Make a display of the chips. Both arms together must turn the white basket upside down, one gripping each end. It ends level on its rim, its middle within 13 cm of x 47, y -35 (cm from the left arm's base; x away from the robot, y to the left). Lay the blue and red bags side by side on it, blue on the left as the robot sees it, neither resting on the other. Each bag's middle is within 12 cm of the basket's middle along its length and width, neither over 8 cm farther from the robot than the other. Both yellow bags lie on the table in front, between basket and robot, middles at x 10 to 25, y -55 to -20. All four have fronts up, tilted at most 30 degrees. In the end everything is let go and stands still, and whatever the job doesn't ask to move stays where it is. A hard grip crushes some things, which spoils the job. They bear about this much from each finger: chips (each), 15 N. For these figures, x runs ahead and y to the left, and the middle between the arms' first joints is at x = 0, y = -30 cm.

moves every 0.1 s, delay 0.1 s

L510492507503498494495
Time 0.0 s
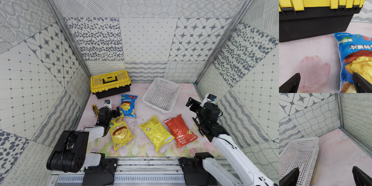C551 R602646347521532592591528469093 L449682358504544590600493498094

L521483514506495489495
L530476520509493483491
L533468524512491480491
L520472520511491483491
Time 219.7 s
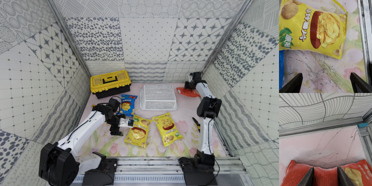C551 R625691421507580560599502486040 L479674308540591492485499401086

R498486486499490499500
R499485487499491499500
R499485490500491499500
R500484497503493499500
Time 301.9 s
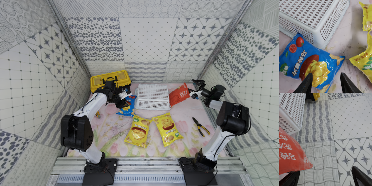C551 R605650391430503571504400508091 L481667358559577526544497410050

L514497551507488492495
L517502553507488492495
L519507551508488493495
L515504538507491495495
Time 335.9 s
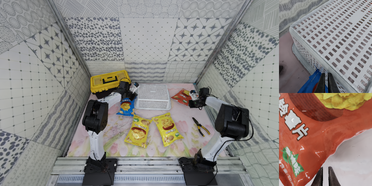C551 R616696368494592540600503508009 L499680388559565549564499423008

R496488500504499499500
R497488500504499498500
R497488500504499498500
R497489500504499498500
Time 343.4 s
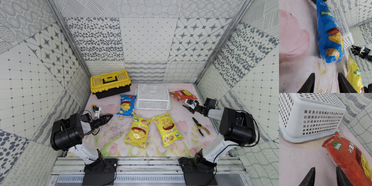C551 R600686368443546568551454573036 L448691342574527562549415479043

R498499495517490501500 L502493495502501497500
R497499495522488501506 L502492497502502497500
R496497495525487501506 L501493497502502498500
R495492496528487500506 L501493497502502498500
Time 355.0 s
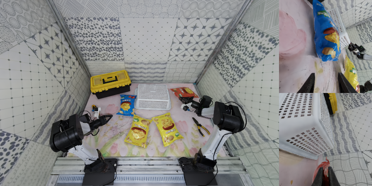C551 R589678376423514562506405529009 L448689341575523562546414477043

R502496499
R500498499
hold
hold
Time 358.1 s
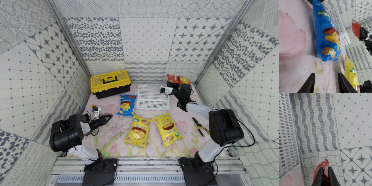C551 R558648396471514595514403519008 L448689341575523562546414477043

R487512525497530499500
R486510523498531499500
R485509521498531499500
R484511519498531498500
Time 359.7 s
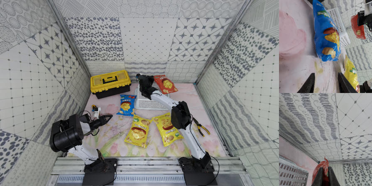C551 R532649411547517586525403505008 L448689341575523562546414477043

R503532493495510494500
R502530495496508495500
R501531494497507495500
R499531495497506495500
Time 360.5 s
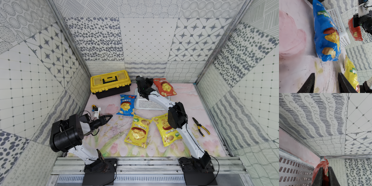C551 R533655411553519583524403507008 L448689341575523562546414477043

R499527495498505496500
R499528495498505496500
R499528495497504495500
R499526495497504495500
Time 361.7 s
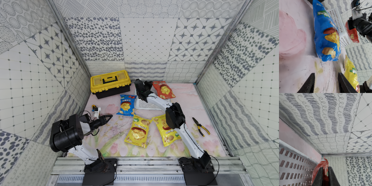C551 R532663409556518581521402507008 L448689341575523562546414477043

hold
hold
hold
R500498501
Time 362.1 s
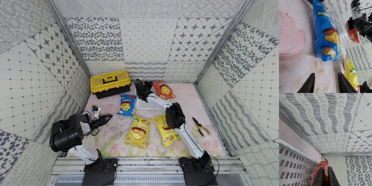C551 R533663409557518580520402508008 L448689341575523562546414477043

R500498501
R500497501
R500497501
R500498501
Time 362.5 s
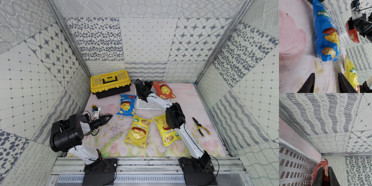C551 R533663409557518580520402508008 L448689341575523562546414477043

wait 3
R500500501
R500501501
R500502501
R500503501
R500503501501500500507
R500503501501500500507
R500504500500500500505
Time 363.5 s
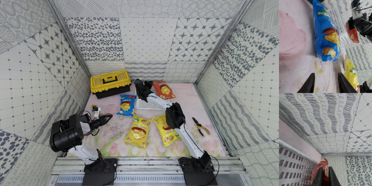C551 R532662409557518580521403507014 L448689341575523562546414477043

R501505500
R501505500
R500505500
R501505500499500499508
R501505500499500499508
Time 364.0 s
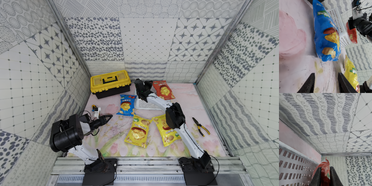C551 R532662409557518581521403506016 L448689341575523562546414477043

R501505500499500499505
R500505500
R500504500
R500503500
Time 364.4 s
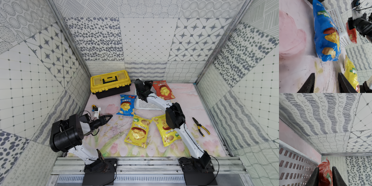C551 R532663409557518580521402507023 L448689341575523562546414477043

R500502500500500500510
R500501500500500500510
R500501500500500500506
hold
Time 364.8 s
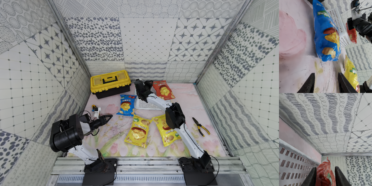C551 R532664409557518580521402507032 L448689341575523562546414477043

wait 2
R500500500500500500510
R500500500500500500510
R500500500500500500506
hold
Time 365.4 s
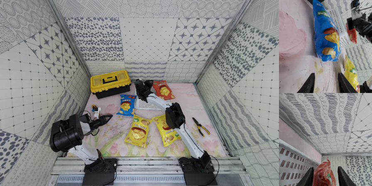C551 R532663409557518580521402507042 L448689341575523562546414477043

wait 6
R497500496 L502502501496499497500
R495499492 L505504502492499494500
R490498485 L506506503489499492500
R486493480 L507508504486499491500
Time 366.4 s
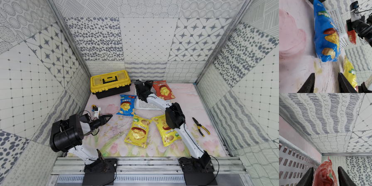C551 R533665409557518580520402509043 L449689341575523561543412480043

R482484475 L507510504484498491500
R481476473503500503500 L507510506484498491500
R483468475502500502500 L507511506483497491500
R486458478502500502500 L507511506483497491500
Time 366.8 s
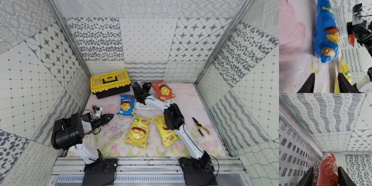C551 R527667403557518580518402509043 L452691342578524558534406493043

R499445486502500504500 L506509507484497492500
R511433492502500507500 L506508508486497493500
R520426495503501509500 L505507508487498494500
R528425498502500512500 L506507508487498495500
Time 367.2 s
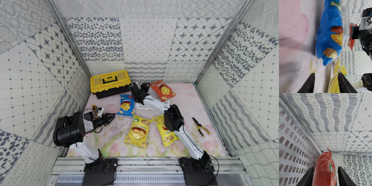C551 R526663400557520580516402513043 L454692343579526556528404504043

R535429500502499513500 L506507508488498495500
R541438500500499513500 L508508507486497495500
R543446498499498513500 L509510506487498495500
R541455495497497513500 L509508508490498497500
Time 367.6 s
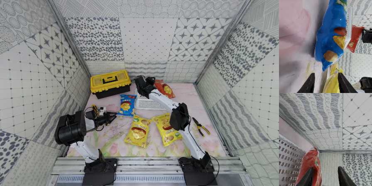C551 R536647402556525579525404512043 L457693345580527553524404514043

R540462493496496513500 L509508510492499498500
R539465491497496515500 L508507510494499500500
R540467487497497515500 L508507510496500501500
R540466485497497516500 L507507510
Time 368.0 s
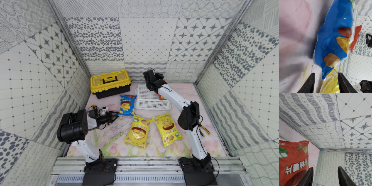C551 R550641402553534578534408518043 L461694346581529551522404520043

R539467482498497517500 L504507508
R539469479498497517500 L501506506
R538471476498497517500 L498505505
R536473473498498518500 L498505504
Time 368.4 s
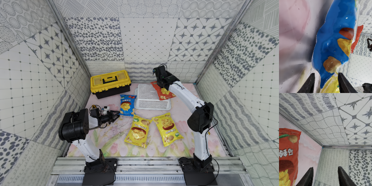C551 R564636399549544575545413522043 L463694348581530550522405521043

R534475470498498518500 L498505504
R533477468498498518500 L498505504
R531480464499498519500 L499504503
R530482462499498519500 L499502502
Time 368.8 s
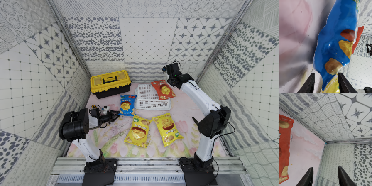C551 R577633392543554573557421525043 L462695348581531550522405522043

R528483460499498519500
R515483471500498515500
R512485469501498516500
R513489464500499517500
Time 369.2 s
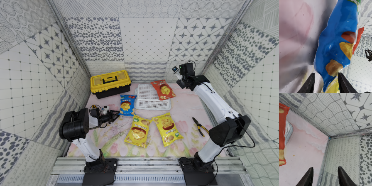C551 R589631383536561571568431525043 L462695349580531551523405522043

R517492456499499518500
R513486465501499515500
R510485464502500515500
R507491461501499517500
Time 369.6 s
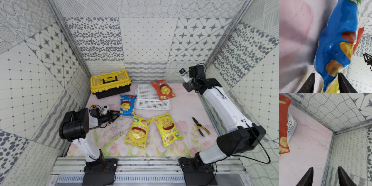C551 R596631373530566569576440525043 L462695349580531551523405522043

R509497453499499519500
R506493463500499515500
R503491462502500516500
R499496460501500517500
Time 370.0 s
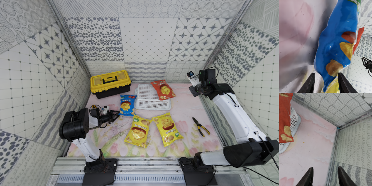C551 R600632363522571567584451524043 L462695349580531551523405522043

R500502451500500519500
R500496462501500515500
R497496462502500516500
R493500460502499518500
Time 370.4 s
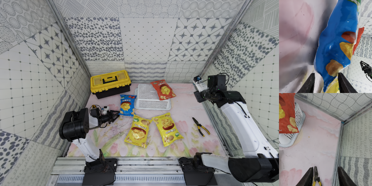C551 R603634353515574566589461523043 L462695349580531551523405522043

R492506452500500520500
R492500462501500516500
R487499463502499517500
R485503464502499517500
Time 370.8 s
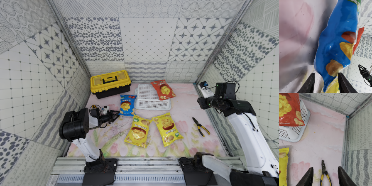C551 R603637342507575566594473520043 L462695349580531551523405522043

R485508461501500518500
R486503465502500516500
R485500472502499515500
R485501477502499513500
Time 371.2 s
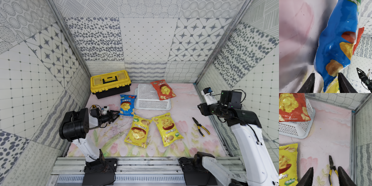C551 R602640332499575566597485518043 L462695349580531551523405522043

R485502479501499512500
R486501481501498510500
R488498483501499509500
R488498484502499509500
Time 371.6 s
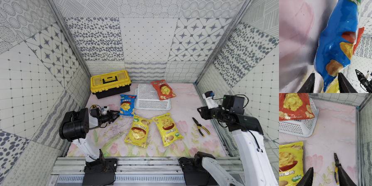C551 R600642328494575566598493517043 L462695349580531551523405522043

R488498484502499509500
R488499484501499508500
R489497486502498507500
R489497489501498506500
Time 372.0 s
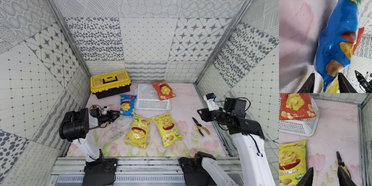C551 R600643326491574567599497516043 L462695349580531551523405522043

R490496491501498505500
R490495492501498504500
R491495492501498504500
R491495493501499504500
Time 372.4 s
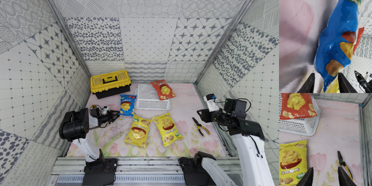C551 R599643325490574566599499517043 L462696349580531551523405522043

R493495494502499503500
R495496496
R498498498
hold
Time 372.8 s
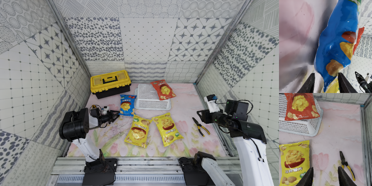C551 R597642323488572568599501517043 L462696349580531551523405522043

hold
hold
hold
L500500500500501500495
L500500500500501500495
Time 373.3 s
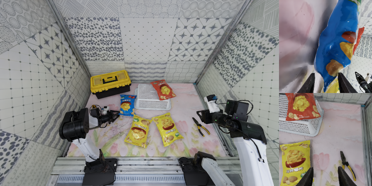C551 R597642323487572568598501517043 L462696349581531550523405522042

L501500500500500500495
L501500499500500500495
L501501498500500500495
L500501498500500500495
